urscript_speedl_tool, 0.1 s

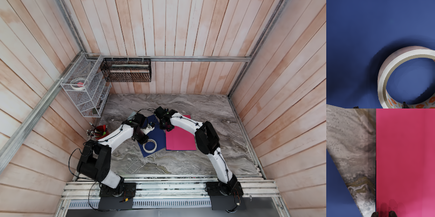R 28 855 513, 0 94 33, 100 -1 2, 12. L -127 831 397, 18 97 17, 71 -1 -71, 40. Camera 892, 0 78 63, 100 0 0

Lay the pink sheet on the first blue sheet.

speedl(in_tool([0.036, -0.012, -0.045, 0.03, 0.01, -0.07]), a=5) # right
rq_move(170) # right
speedl(in_tool([-0.010, -0.003, 0.086, 0.00, 0.00, 0.00]), a=5) # left
rq_move(147) # left
